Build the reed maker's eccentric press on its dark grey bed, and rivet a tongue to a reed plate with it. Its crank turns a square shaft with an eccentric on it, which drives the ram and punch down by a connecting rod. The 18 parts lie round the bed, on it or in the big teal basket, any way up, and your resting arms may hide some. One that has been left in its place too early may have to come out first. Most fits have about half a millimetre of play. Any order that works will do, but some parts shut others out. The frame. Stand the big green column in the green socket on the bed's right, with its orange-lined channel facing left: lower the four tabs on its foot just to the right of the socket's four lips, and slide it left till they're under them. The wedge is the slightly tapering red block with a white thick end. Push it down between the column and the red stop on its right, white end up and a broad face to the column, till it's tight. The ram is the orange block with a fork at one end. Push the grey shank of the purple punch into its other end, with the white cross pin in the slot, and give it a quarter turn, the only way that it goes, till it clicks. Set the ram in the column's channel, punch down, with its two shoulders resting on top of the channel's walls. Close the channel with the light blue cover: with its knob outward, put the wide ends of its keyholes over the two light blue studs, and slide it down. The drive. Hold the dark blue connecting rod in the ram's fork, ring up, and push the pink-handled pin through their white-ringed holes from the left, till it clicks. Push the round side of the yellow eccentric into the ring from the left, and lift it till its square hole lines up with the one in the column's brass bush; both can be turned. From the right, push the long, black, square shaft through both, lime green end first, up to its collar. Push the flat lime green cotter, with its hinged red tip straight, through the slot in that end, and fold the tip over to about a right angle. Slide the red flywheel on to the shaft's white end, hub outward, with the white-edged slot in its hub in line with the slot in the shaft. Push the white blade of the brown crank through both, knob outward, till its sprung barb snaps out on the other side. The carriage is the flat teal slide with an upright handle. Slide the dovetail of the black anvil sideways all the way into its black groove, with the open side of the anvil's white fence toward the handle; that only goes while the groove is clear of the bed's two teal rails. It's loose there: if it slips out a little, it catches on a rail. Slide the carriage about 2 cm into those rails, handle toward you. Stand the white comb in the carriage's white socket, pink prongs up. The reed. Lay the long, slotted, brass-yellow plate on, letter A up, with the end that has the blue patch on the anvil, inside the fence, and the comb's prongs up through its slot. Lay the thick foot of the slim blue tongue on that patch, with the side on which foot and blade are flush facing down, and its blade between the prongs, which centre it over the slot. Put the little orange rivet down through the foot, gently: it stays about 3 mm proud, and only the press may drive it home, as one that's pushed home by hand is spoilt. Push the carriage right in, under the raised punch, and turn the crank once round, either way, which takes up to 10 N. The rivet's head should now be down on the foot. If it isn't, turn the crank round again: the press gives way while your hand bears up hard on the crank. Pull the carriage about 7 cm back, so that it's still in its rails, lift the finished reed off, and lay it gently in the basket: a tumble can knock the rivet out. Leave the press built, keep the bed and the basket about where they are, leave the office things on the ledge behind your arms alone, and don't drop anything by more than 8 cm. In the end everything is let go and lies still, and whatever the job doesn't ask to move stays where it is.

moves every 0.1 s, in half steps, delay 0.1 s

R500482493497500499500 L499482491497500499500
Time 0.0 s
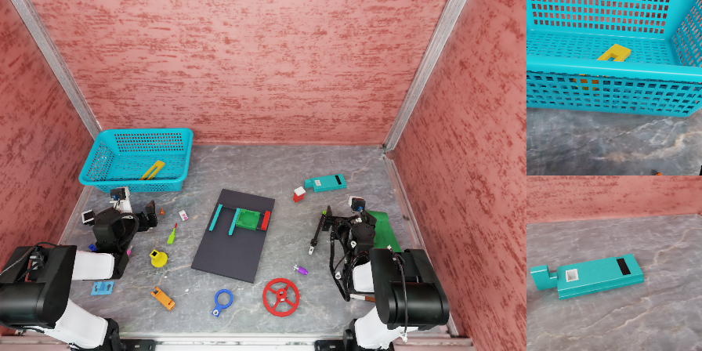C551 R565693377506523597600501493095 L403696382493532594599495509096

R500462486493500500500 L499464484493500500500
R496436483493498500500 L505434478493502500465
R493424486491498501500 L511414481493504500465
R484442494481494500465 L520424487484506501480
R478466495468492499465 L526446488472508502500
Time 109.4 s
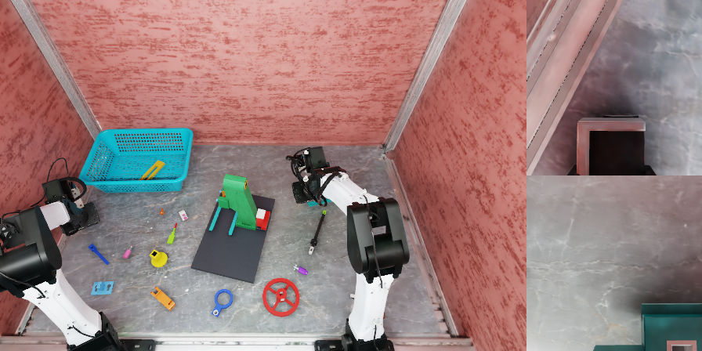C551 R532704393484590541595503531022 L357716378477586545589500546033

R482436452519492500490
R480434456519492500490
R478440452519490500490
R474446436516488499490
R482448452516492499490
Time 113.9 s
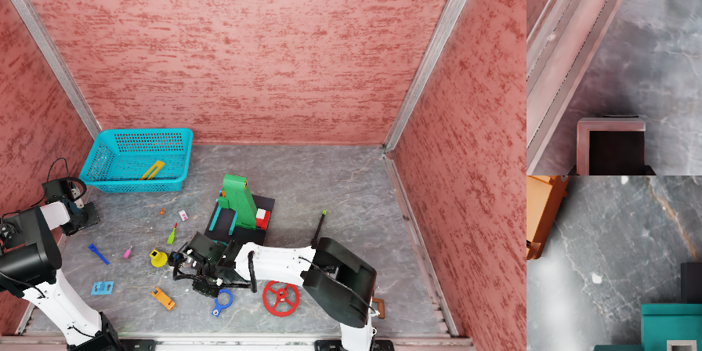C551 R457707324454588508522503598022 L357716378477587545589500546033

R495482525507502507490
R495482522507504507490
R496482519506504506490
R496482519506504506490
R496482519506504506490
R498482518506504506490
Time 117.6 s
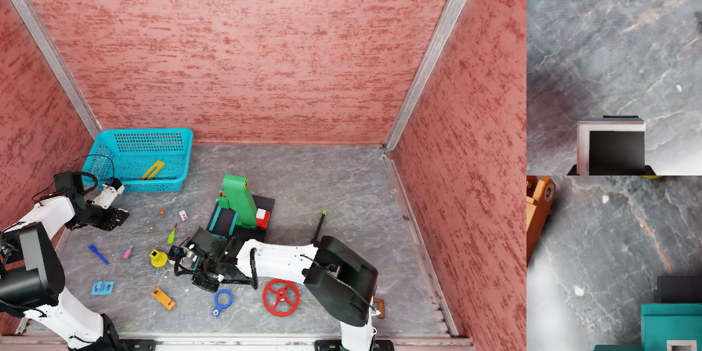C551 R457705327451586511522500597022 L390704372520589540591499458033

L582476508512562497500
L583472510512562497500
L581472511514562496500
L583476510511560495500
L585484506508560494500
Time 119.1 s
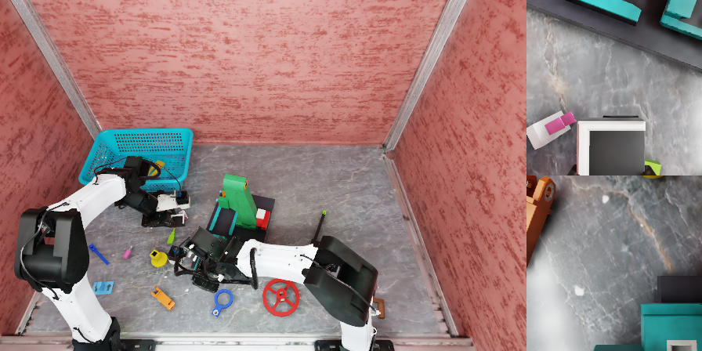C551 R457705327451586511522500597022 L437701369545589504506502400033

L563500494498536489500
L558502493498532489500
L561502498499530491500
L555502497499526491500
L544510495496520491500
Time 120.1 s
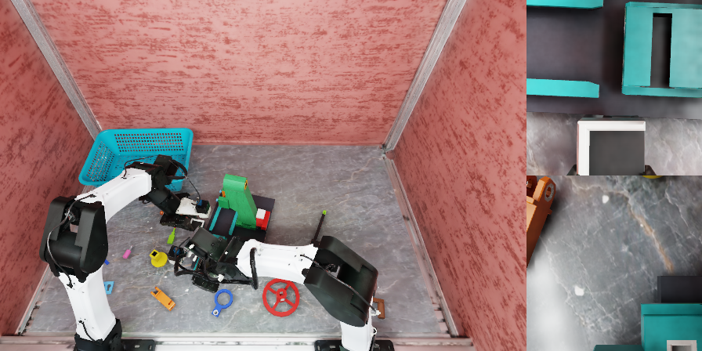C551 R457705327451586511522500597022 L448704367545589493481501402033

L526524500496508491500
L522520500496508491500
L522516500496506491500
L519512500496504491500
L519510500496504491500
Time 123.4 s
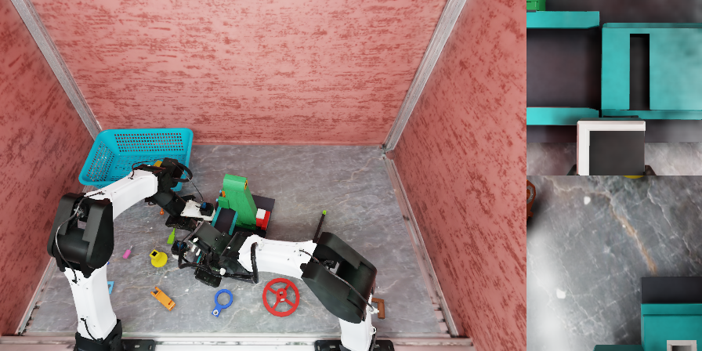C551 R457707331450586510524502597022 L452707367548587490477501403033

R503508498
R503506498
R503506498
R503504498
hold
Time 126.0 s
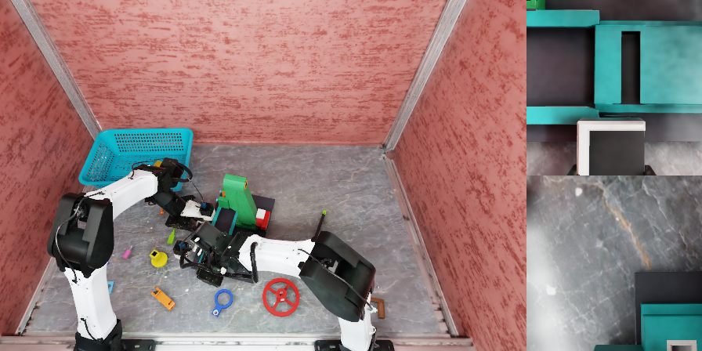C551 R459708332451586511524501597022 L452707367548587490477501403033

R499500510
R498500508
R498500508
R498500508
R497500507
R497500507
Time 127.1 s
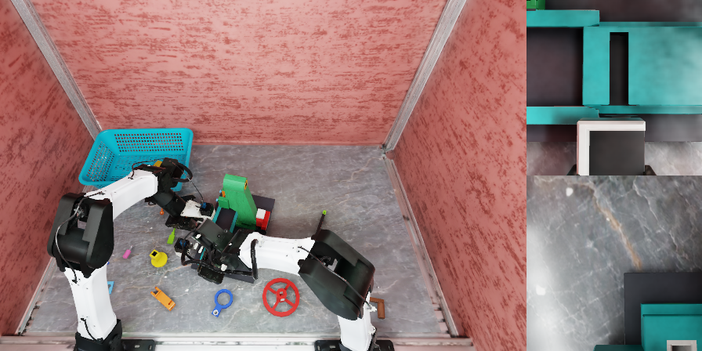C551 R459708334451586511523501597022 L452707367548587490477501403033

R498498497
hold
hold
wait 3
R498502494500500500506 L500502500
R497504492 L501506502501500502500
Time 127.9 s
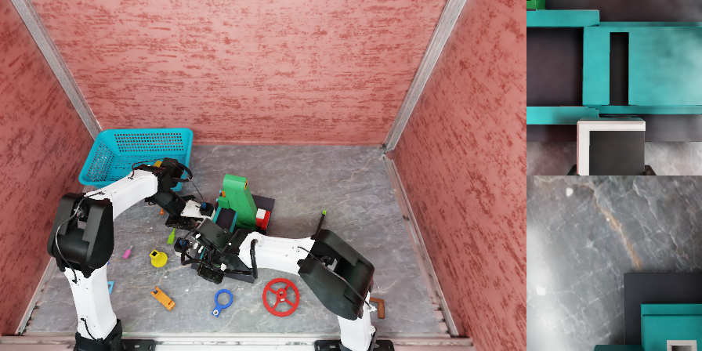C551 R459708334451586511524501597022 L452707367548587490477501403033

R498508489 L503510501
R498510489 L504514499502498503500
R500510493 L506516498
R500510493 L506516498
R502510492 L505510504
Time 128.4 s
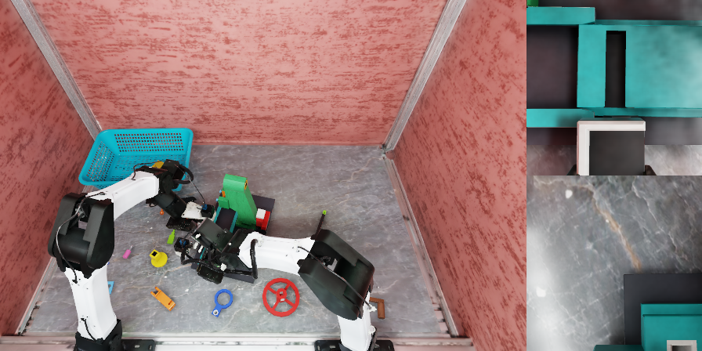C551 R458708334451586511524501597022 L452709366547588489477500403033

R502510492 L503506505
R502510492 L503504505
R502510492 L502504503
R502510492 L501504502
R502508492 L501504502
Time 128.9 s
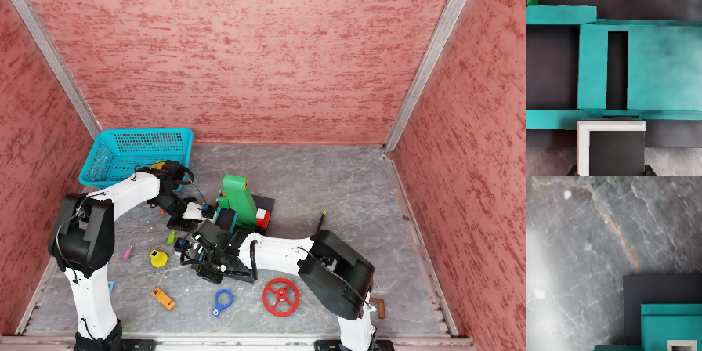C551 R458708334451586512525500597022 L452709367547588490478501403033

R503506493 L501504502
R503506493
R503504493
R503504493
R503504493
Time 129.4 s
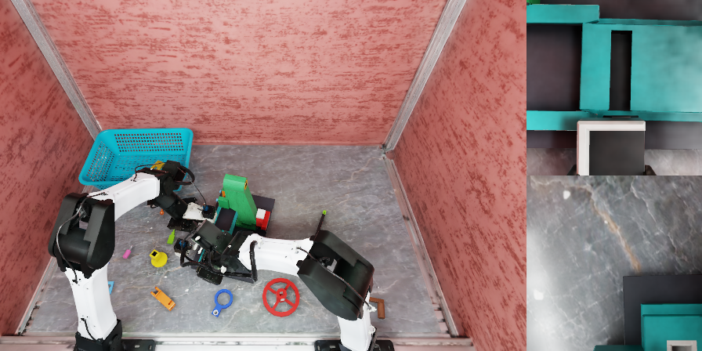C551 R458708334451586513525500597022 L453709367547588491478502403033

R503504493
R503504493
R503504493
R503504493
R503504493
R504504495
R503504493 L500502500
R503504493 L501504502500502500500
R504504495 L502504503
R504504495 L504506502
R504504495 L507506503
R504504495 L507506503
R504504495 L507506500
R504504495 L507506500
R504504495 L508506502500506500500
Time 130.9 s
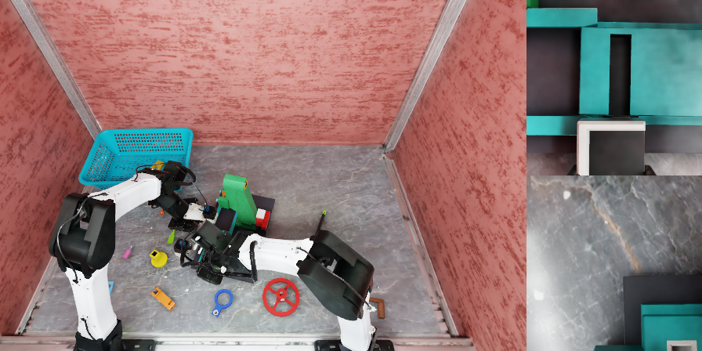C551 R458708334450586513525500597022 L453710367546588491477502403033

R504504495 L511506505499510498500
R504504495 L512506507501512497500
R504504495 L513506508504514495500
R504504495 L512504507504510495500
R504504495 L510502508504508495500
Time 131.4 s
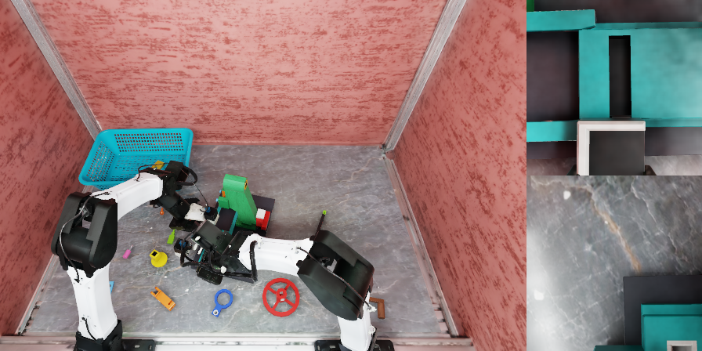C551 R458708334450586513525500597022 L454710367546588490473503404033

R504504495 L509502506499500496500
R504504495 L508502504496494498500
R504504495 L508504502493488497500
R504504495 L507504500489482498500
R504504495 L507504496491482497500
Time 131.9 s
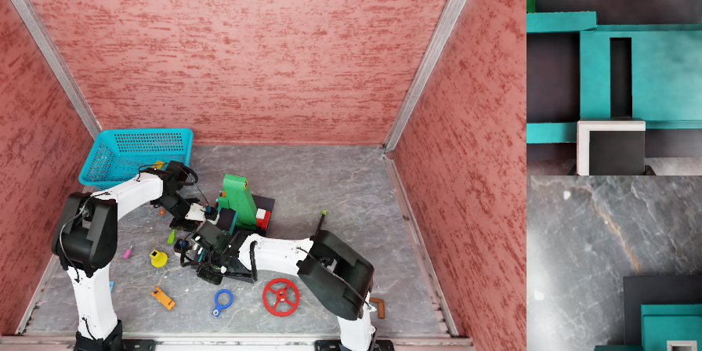C551 R458708334450586513525500597022 L454710367546588490477502403033

R504504495 L506502494495482496500
R504504495 L504502492502488496500
R504504495 L503502491507492496500
R504504495 L504502492507502496500
R504504495 L504502492507510496500
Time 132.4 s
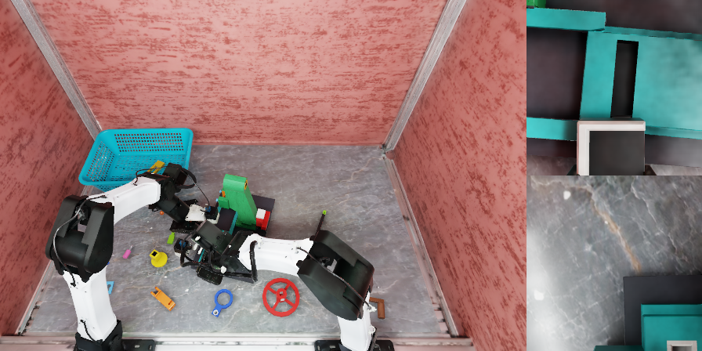C551 R458708334450586513525500597022 L454710366548588496484504401033

R504504495 L507502496501514497500
R504504495 L507502500499518498500
R504504495 L509502506496520498500
R504504495 L511502509494520499500
R504504495 L511502505496510498500
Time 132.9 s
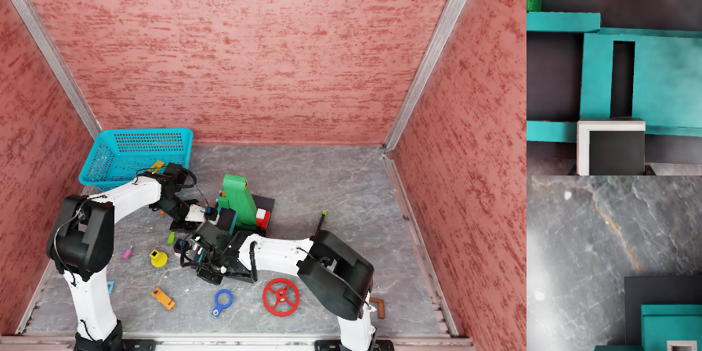C551 R458708333450586513525500597022 L454710367547588492478503403033

R504504495 L508502502498502497500
R504504495 L508502502
R504504495 L507502500
R504504495 L507502500
R504504495 L507502500
R504504495 L507502500
R504504495 L507502500
R504504495 L507502500
R504504495 L506502501
R504504495 L506502501
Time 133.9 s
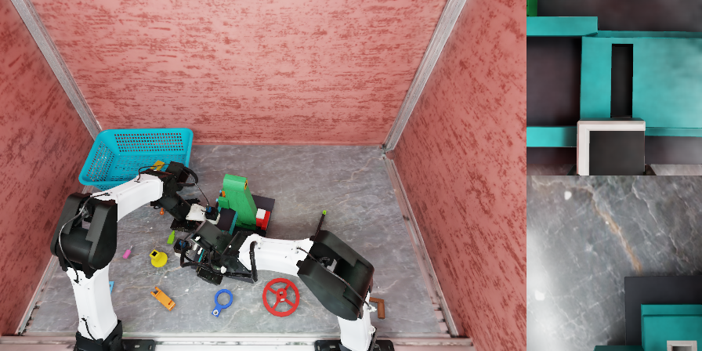C551 R458708333450586513525500597022 L455710367547588491477502403033

R504504495 L506502501
R504504495 L504502502
R504504495 L504502502
R504504495
R504504495
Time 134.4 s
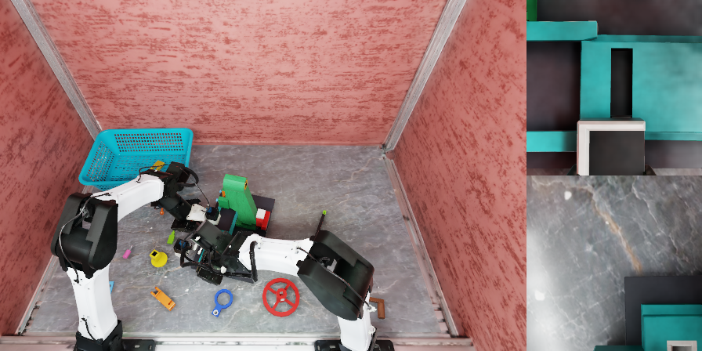C551 R458708333450586513525500597022 L455710366548587491477502403033

R504504495
R504504495 L504500499498500501509
R504504495 L509498499
R504504495 L506498498498502501500
R504504495 L501500497497502499500
R504504495 L500502500497504502500
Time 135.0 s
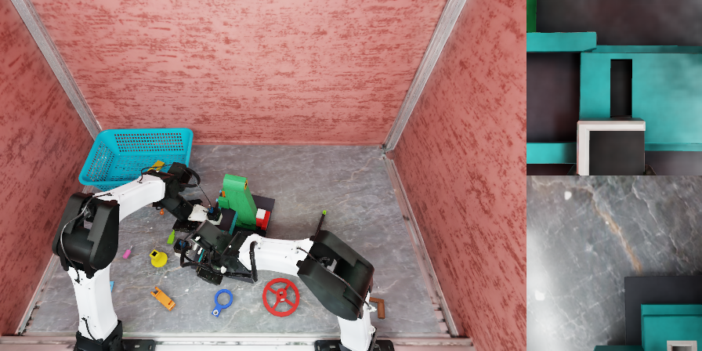C551 R458708333450586513525500597022 L457710366549587490476502403033

R504504495 L501504502498506504500
R504504495 L504502502498506508500
R504504495 L508502504502504511500
R504504495 L508498504503502512500
R504504495 L506496506505496511500
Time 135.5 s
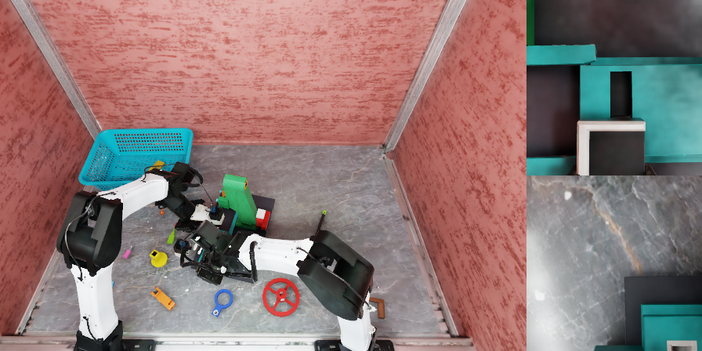C551 R458708333450586513525500597022 L460710366549586487474500404033

R504504495 L499494506504492509500
R504504495 L497492502503492505500
R504504495 L497494499504494502500
R504504495 L498498494503498501500
R504504495 L503500493501502502500
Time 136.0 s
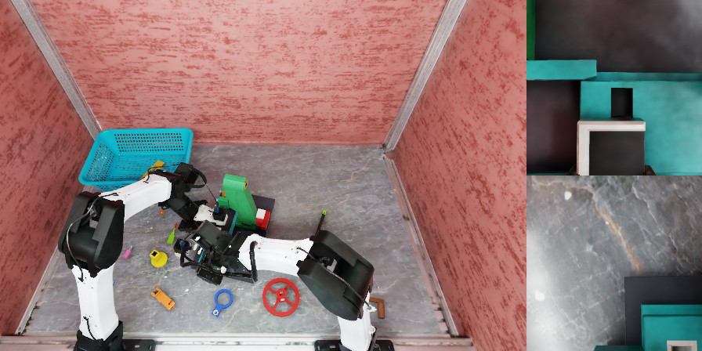C551 R458708333450586513525500597022 L461710365549586488476500403033

R504504495 L506502494502506503500
R504504495 L509502496503506508500
R504504495 L514502500504506509500
R504504495 L513500501503502512500
R504504495 L508496504503498512500
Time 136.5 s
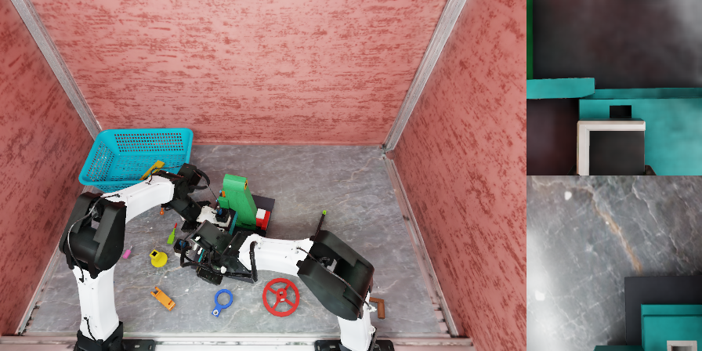C551 R458708333450586513525500597022 L464710364548587487474501403033

R505504497 L504496502504496509500
R505504497 L504496502503498508500
R502504496 L506496501503498505500
R504504495 L509494499
R505504497 L509494499
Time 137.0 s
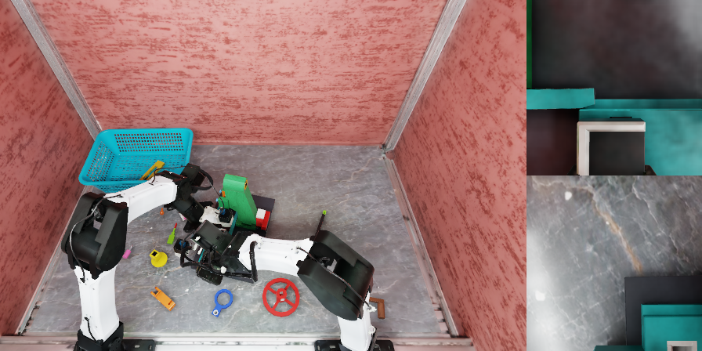C551 R458708333450586513525500597022 L465710364547587487475499403033

R505504497 L508496497
R505504497 L508496497
R504504495 L508494497
R504504495 L508494497
R504504495 L508494497
R505504497 L508494497
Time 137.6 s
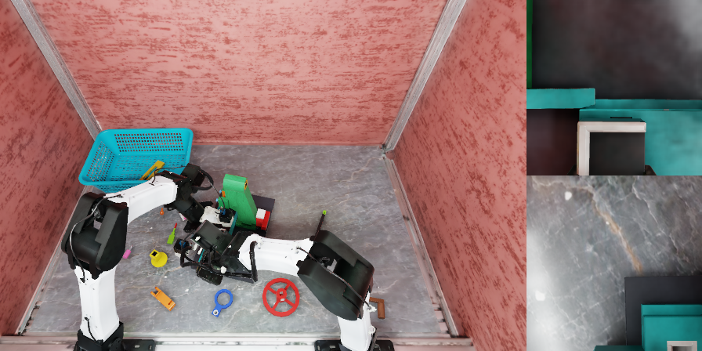C551 R458708333450586513525500597022 L465710364547587488476499403033

R505504497 L508494497
R505504497 L508494497
R505504497 L508494497
R505504497 L508494497
R502504496 L508494497
R504504495 L508494497
R504504495 L502496499501502502490
R505504497 L494500502500500500490
R505504497 L494498502500500500514
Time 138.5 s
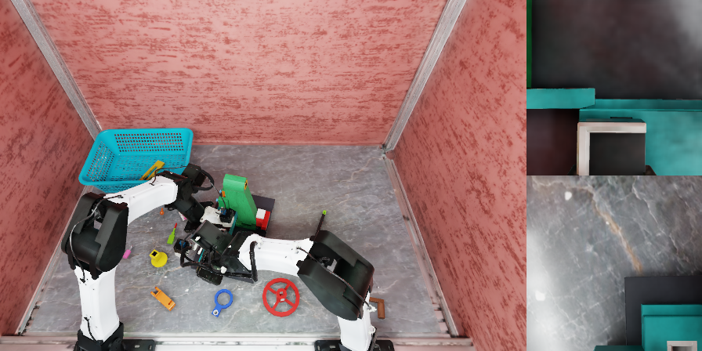C551 R458708333450586513525500597022 L465711364546588488476499403033

R505504497 L497498502500500500513
R505504497 L496498501500500500510
R505504497 L492500498
R505504497 L490500499
R504504495 L489500498
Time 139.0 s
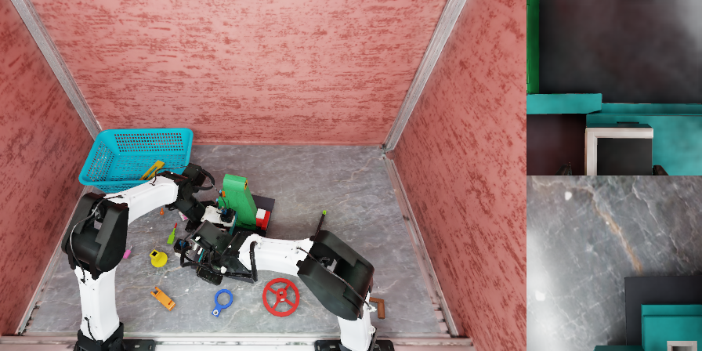C551 R458708333450586513525500597022 L466710365547587489476501403045

R502504496 L484492498
R505504497 L481484496
R503504498 L476468497
R503504498 L471452503
R503504498 L468438509
R503502498 L468426514
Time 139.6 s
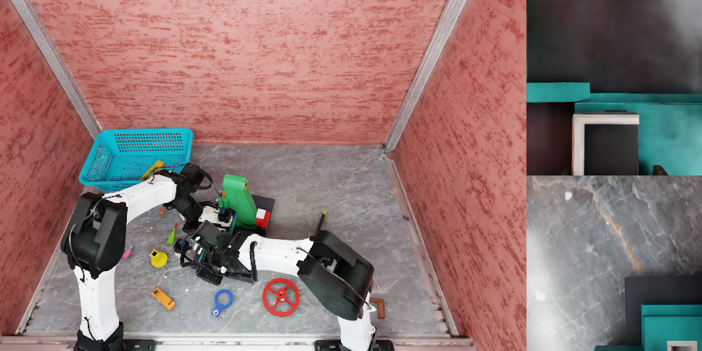C551 R458708333450586513525500597022 L463708364546588487476497403045

R503502498 L477438508506502498500
L484450501506502498500
L491466497
L493470497
L493472500
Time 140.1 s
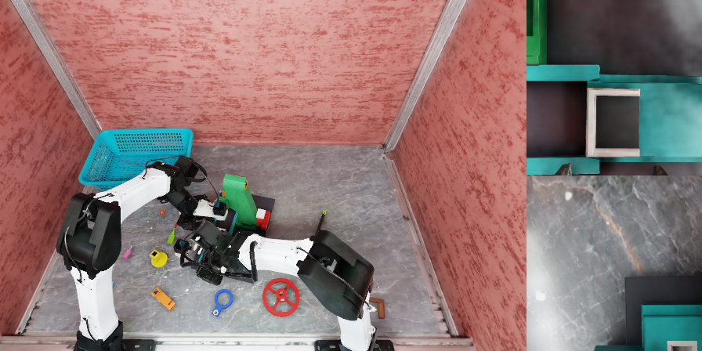C551 R458708333450586513525500597022 L461704365546588487476498403045

L494472502
L495474503
L496482505
L498490504
hold
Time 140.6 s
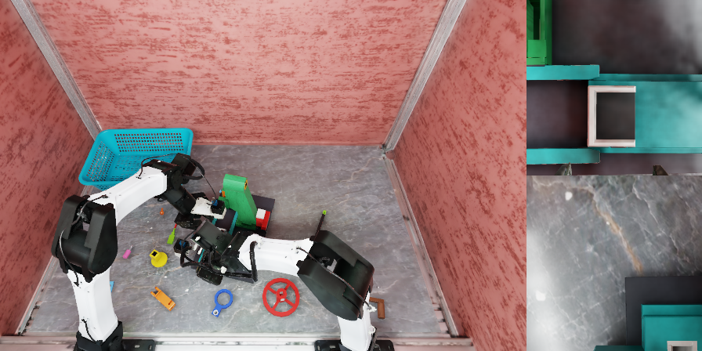C551 R458708333450586512525500597022 L460700365547588489476500403045

hold
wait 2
R503500505499500498490
R505500511502500499490
R505498516
R507498517
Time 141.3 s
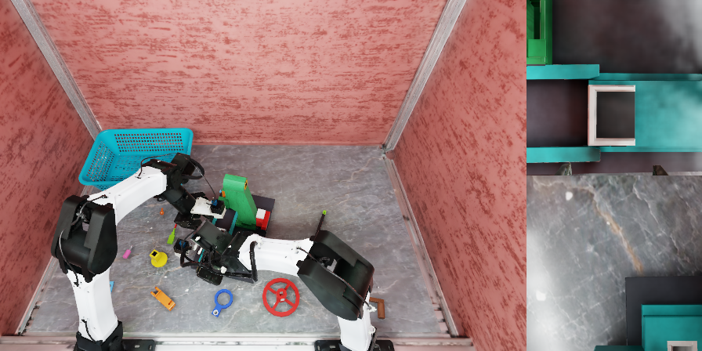C551 R458708333450586512524500597022 L460700365547588488476500403045

R509498521
R510498522
R508500523
R509500525
R509500528
R509500528
R509500528
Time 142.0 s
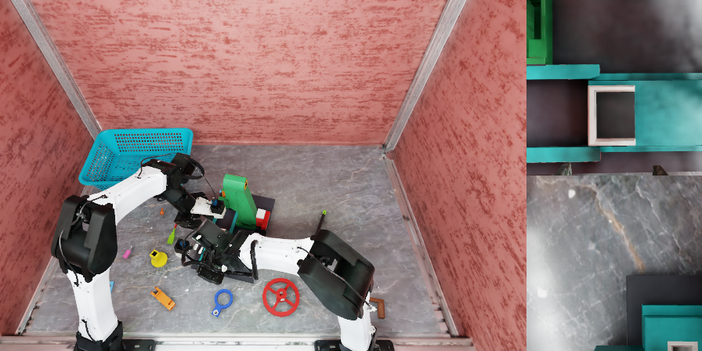C551 R458708333450586511523501597022 L460700365547588488476500403045

R508500526
R506500527
R506500527
R506500527
R506500527
R506500527
R507500529
R506500527
R506500527
R506500527
R506500527
R503500512502502499490
R499500498500500500490
R498502494
R502502499500500500514
R502502499500500500512
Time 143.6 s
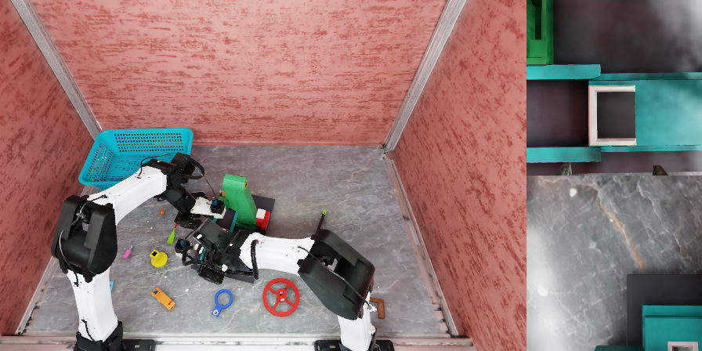C551 R459709333449586509522502598024 L460700365547588489476500403045

R501500502502502499508
R500496514506504498500
R501496516508504497500
R501496516508504497500
R504496524509506499500
R505494530509506499500
R505496530508506497500
R506496534508506497500
R508496538508504497500
R506494542509504499500
R505492544507504500500
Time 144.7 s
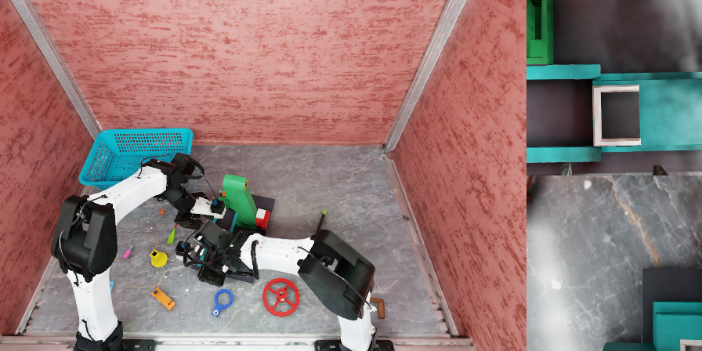C551 R459709331449586506520506598033 L460700365547588489476500403045

R506494549509506499500
R508494552509506499500
R509494549511508498500
R509494549512508497500
R506496549513508498500
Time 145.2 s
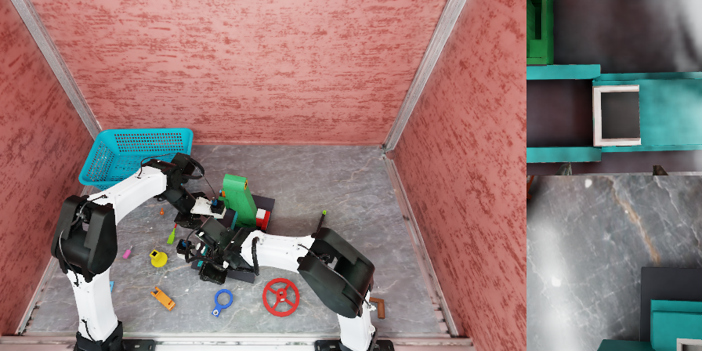C551 R459709332449586503519508598033 L460700365547588489476500403045

R506496546513508498500
R506496546513508498500
R506496546513508498500
R504494543513508498500
R499494532511506498500
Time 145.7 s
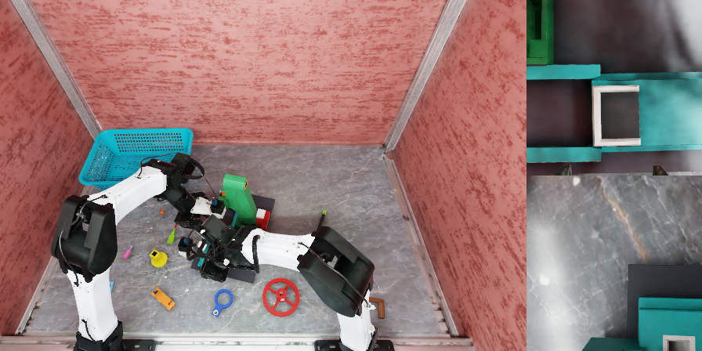C551 R461709335450586505521506598033 L460700365547588489476500403045

R496492519510504501500
R494490516508502502500
R494490513507502503500
R493488512505500504500
R488482508504500507500
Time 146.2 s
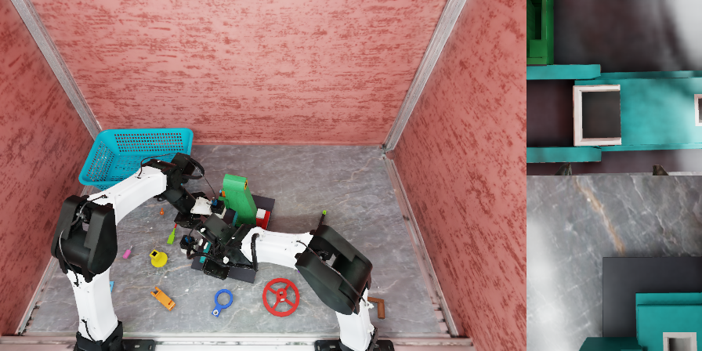C551 R462711337453588508523503597033 L460700365547588489476500403045

R486480504503498508500
R486480504503498508500
R488482503503498508500
R487482502503498508500
R487482502503500508500
R488484501502500506500
R491486501
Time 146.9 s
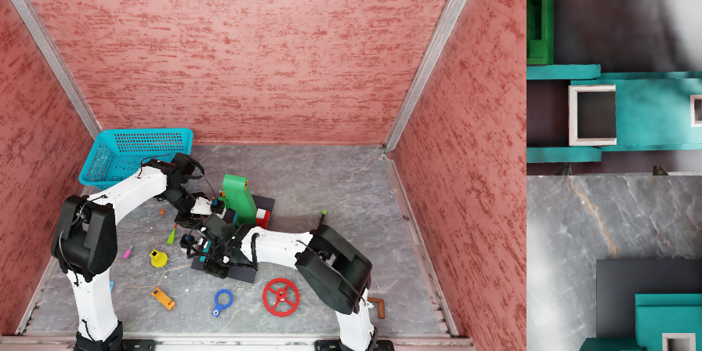C551 R461710338452587509523502597033 L460700365547588489476500403045

R494488499
R496490498
R498492497
R498492497
R498494497
R498494497
R499496496
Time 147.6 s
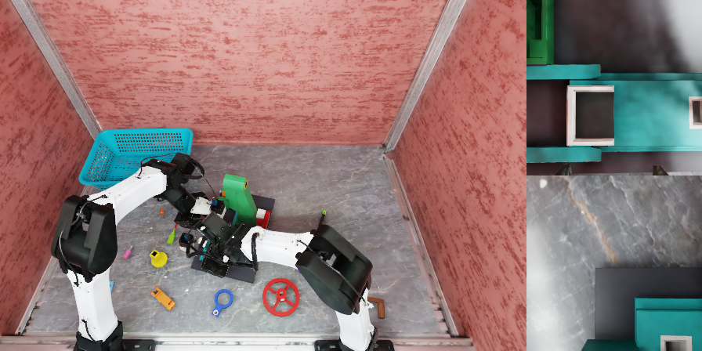C551 R460709338451587510523502597033 L460700365547588489476500403045

hold
hold
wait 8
R500500493 L488480510506496498500
R499498484 L476458521515494497500
R506490487 L462432523523490495500
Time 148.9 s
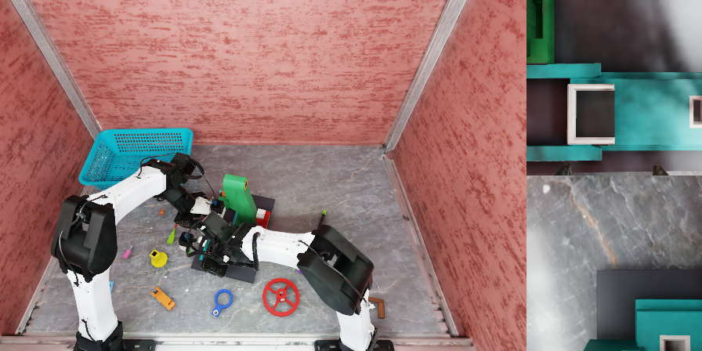C551 R460708338450586510523502597033 L459700366547588490477501403045

R513480491 L456410520530490495500
R520480494 L457402514533492492500
R518492495 L456410491530494495500
R516504495 L455428472527494497500
R512512492498498494500 L456440459522494497500
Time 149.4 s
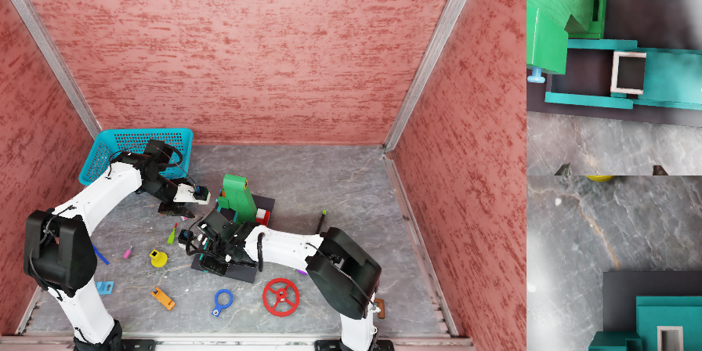C551 R461704337448585511523502597033 L449684369551586509486519403045

R510512493 L456440452522494497500
R510512493 L456440448522494497500
R511512495 L458446444521494498500
R517488501499504496507 L456444426521494498500
R526462507501510497507 L453442414522492497500
